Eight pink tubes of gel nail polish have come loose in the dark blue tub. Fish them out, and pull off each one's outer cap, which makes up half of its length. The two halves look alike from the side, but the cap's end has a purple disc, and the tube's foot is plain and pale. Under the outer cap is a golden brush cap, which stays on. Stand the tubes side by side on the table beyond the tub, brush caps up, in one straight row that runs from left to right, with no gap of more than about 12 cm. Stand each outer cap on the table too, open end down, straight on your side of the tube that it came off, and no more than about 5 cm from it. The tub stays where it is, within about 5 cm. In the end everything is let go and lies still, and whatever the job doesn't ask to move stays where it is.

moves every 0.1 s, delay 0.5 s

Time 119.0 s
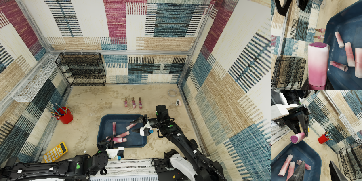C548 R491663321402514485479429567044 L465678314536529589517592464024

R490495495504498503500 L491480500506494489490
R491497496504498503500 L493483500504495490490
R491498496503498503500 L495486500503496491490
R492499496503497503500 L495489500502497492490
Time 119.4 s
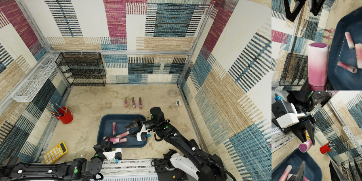C548 R486662316404511474475425561044 L462674313533515593524594476024

R492498495503497503500 L496490500502497492490
R494497496503498503500 L496492500501497493490
R495497497503499502500 L497492500501498493490
R497497499 L497494500501499495490
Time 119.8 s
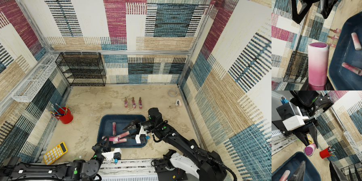C548 R483662313405510470474423558044 L461671313531511594528594480024

R497498500 L498496500500499496490
R497498501
R497498501
R497497501
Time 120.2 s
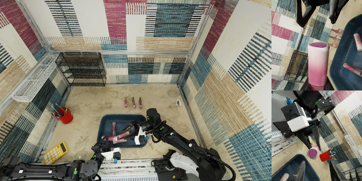C548 R482662312406509467473422556044 L461670314530508595531593482024

R498498502
R498498502
R499498503
R499499502
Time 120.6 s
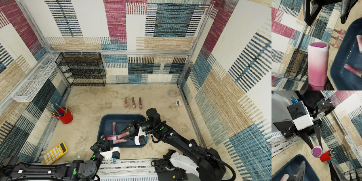C548 R482662311406509466472422556044 L460669314529507595535592483024

hold
hold
hold
L502499500
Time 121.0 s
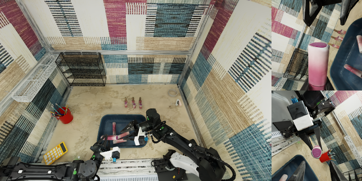C548 R481662311406509467473421555044 L460669314529507595535592482024

L502498500
L502497500
L501497500
L501498500
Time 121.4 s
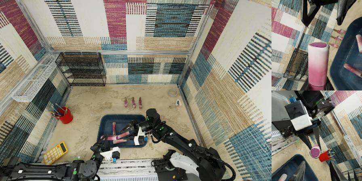C548 R481662312406509467474421555044 L460669314529508595534592482024

hold
hold
R494501496
R487503493
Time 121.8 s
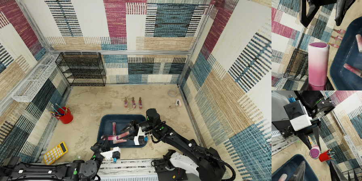C548 R481662312406509467474421555044 L460669314529508595534592482024

R482505493
R482506496
R485506500
R488505501498503500500
R491504501
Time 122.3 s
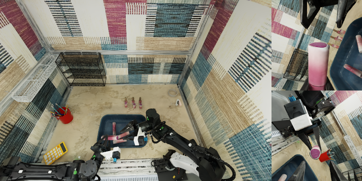C548 R480662310406509466473420554044 L460669314529508595534592482024

R492505501
R492505500
R492506500
R492506500
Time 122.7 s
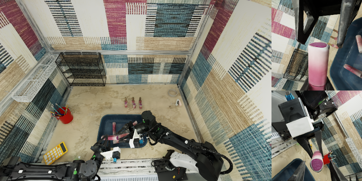C548 R474663309407509466473420553044 L460669314529508595534592482024

R495504501
R498503501
hold
hold
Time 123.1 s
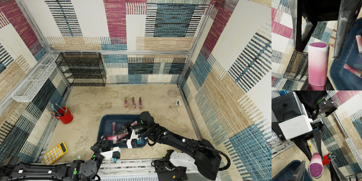C548 R471664308406508466473420553044 L460669314530507595535592482024

hold
R500502500
R500502499
R500503499
